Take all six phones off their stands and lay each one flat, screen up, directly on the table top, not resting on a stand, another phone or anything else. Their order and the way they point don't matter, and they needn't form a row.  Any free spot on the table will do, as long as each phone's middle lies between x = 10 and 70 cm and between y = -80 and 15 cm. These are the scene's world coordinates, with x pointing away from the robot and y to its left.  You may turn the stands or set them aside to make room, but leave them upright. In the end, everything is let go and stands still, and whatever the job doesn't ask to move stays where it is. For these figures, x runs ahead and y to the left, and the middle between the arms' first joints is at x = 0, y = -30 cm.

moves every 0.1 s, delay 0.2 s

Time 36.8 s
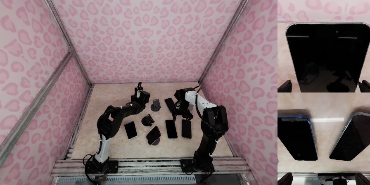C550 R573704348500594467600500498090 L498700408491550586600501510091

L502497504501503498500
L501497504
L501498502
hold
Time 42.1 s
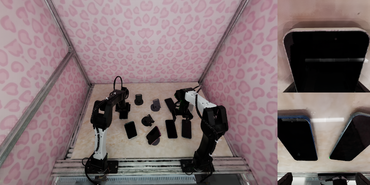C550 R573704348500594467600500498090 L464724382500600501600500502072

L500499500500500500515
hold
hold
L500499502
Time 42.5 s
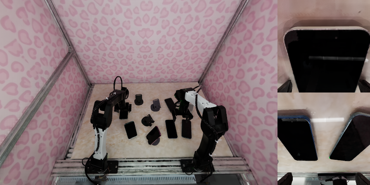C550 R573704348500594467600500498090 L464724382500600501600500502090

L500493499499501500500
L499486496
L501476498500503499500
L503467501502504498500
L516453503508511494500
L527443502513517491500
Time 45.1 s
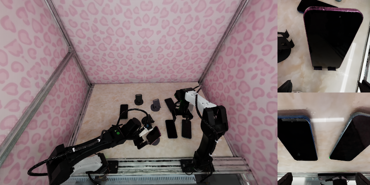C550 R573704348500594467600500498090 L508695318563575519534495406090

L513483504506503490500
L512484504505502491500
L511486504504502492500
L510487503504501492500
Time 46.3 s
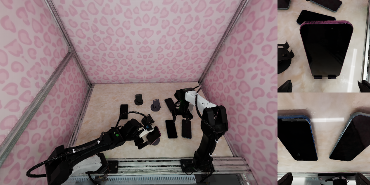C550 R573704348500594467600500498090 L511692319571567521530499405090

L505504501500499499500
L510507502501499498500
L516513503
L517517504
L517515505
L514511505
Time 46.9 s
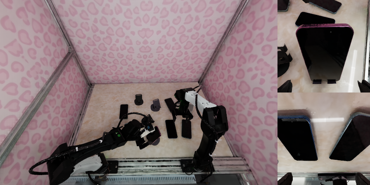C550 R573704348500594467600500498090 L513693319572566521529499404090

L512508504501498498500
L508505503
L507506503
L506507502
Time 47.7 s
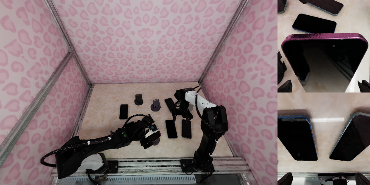C550 R573704348500594467600500498090 L520699321573565522530499405090

L503504501
L501502501
L501503501
L500503501
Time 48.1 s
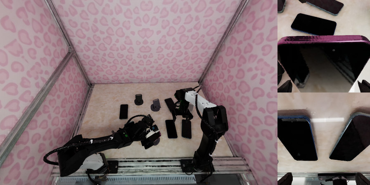C550 R573704348500594467600500498090 L521700321573565522530499405090

L500503500
L500503500
hold
hold
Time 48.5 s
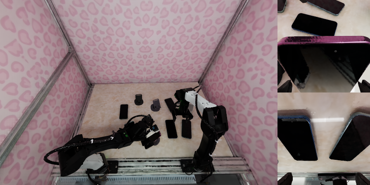C550 R573704348500594467600500498090 L521700321572565523531499405090

hold
hold
hold
L500500500500500500470
L500500500500500500470
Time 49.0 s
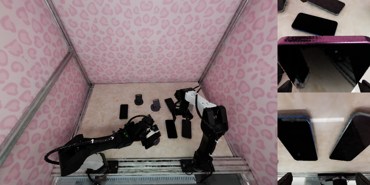C550 R573704348500594467600500498090 L522701321572565523531499405090

L500500500500500500483
L500500499500500500489
L499500499500501500489
L499500500500500500489
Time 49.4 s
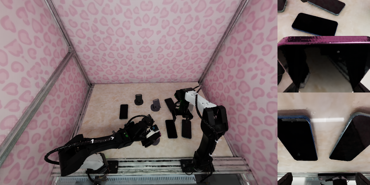C550 R573704348500594467600500498090 L522701321572565523531499405072

L503489501501501498490
L507477502502501496490
L511463504502501495490
L514449504502501495490
L500443497504500496490
L483444488504499499490
L447460481509497512490
L423474481513495525490
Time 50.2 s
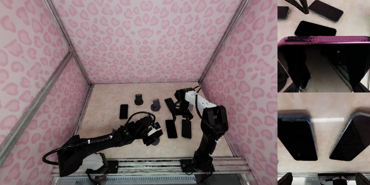C550 R573704348500594467600500498090 L523692321573565523530500405072

L407485484516498533490
L399492487516500537490
L400498493514505537490
L404501494513509536490
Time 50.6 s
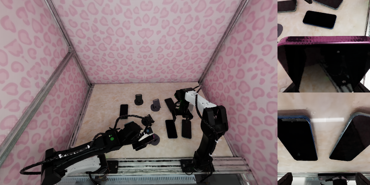C550 R573704348500594467600500498090 L503683313560573531530515406072

L411503500510512533490
L416505505509513531490
L426506510506513528490
L438506511504515525490
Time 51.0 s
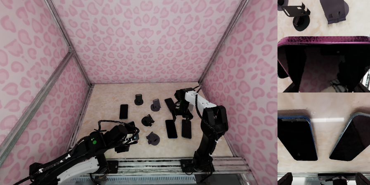C550 R573704348500594467600500498090 L476684312537585538518533408072

L447509513502516523490
L452510515501517522490
L451516520498517523490
L448522525496516525490
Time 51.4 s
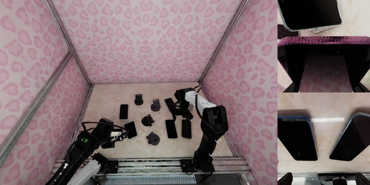C550 R573704348500594467600500498090 L454686319515589542508542409072

L446531534491515527490
L445536542489514528490
L455543547484514526490
L466547548482512523490
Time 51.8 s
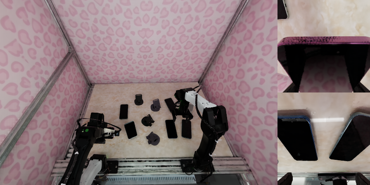C550 R573704348500594467600500498090 L436695326495594532494532406072

L485542543486510516490
L499533540491507510490
L505520529498505505490
L503516515499502502490
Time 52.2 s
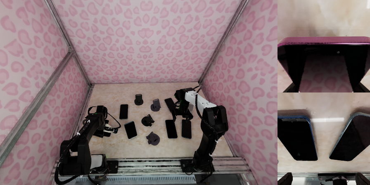C550 R573704348500594467600500498090 L427715337480598508479504402072

L499512499498500502490
L497512488494500502490
L497509486493500502490
L497505487494500502490
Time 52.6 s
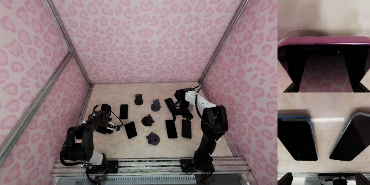C550 R573704348500594467600500498090 L429720345479597510476505403072

L497501489495500501490
L497500489495500501490
L497500489495500502490
L497500489495500502490
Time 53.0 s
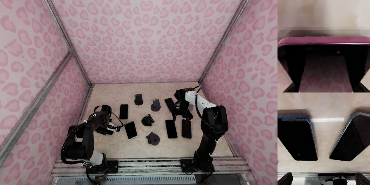C550 R573704348500594467600500498090 L429722344479597509476504403072

L497500489495500501490
L498500490495500501490
L498500493496500501490
L499499496
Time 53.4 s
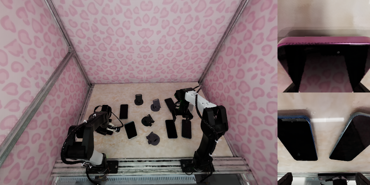C550 R573704348500594467600500498090 L429722343478597508476502403072

hold
hold
L500499503
L500499503
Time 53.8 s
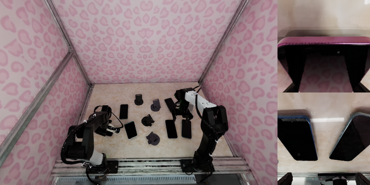C550 R573704348500594467600500498090 L429723341478597504476499403072

L500499503
L500499503
L500499503
L500499503
L500499503
L500499502
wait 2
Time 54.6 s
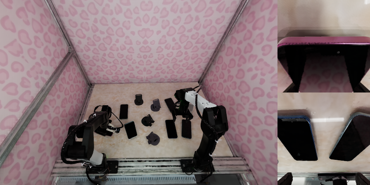C550 R573704348500594467600500498090 L429722341477597504476499403072

hold
L500500501501500500520
L500500501501500500520
L500500500501500500515
hold
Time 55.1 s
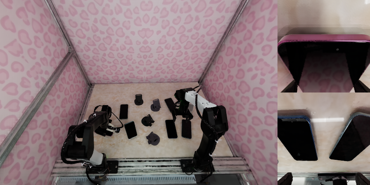C550 R573704348500594467600500498090 L428722341477597505476499403076

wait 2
L500494494498500500500
L500488490496500500500
L498477490496503501500
L497469491496505502500
L492461478499513506500
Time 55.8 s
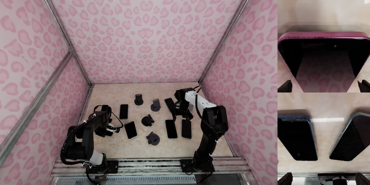C550 R573704348500594467600500498090 L428721341477597504476499403090

L488457462500519509500
L494453445502522512500
L502454436502523514500
L515464443502521514500
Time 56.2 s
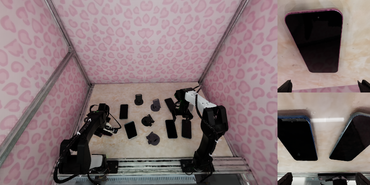C550 R573704348500594467600500498090 L427709339474596511468503405090

L519472452502517514500
L523482464502513512500
L523483475504509510500
L528482484508508508500
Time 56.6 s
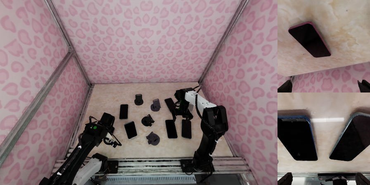C550 R573704348500594467600500498090 L435693322470590532439507421090

L534482489510508507500
L548486494511512508500
L561488498512516508500
L571495505512519508500
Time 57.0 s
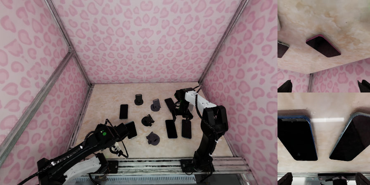C550 R573704348500594467600500498090 L449689317472586543423506437090

L576500511512520507500
L567507519509514504500
L559510524506508501500
L539510521504503501500
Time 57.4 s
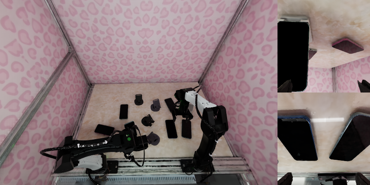C550 R573704348500594467600500498090 L472689318473580554410500456090

L523508517503501502500
L509503511502500502500
L503499508
L501498506
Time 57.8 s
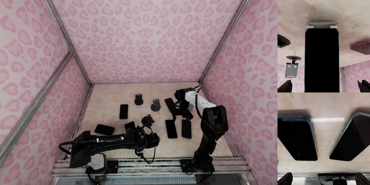C550 R573704348500594467600500498090 L484693323475578557409500460090

L500498504502501502500
L500499504502501502500
L499499504502500502500
L499499503
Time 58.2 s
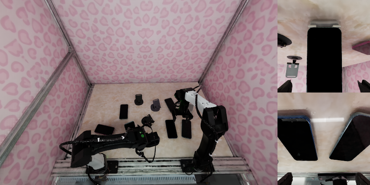C550 R573704348500594467600500498090 L485693324475578557408501460090

L499499502
hold
hold
hold
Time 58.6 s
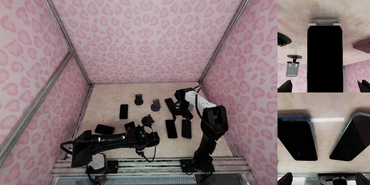C550 R573704348500594467600500498090 L485693324475577558408500460090

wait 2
L497505505
L496509510498500500500
L495515514
L495519513
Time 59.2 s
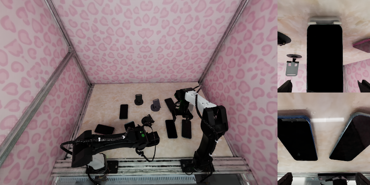C550 R573704348500594467600500498090 L485693325474577558409500459090

L496520510498503499500
L499517508499503498500
L501514506499503498500
L502509503499502497500
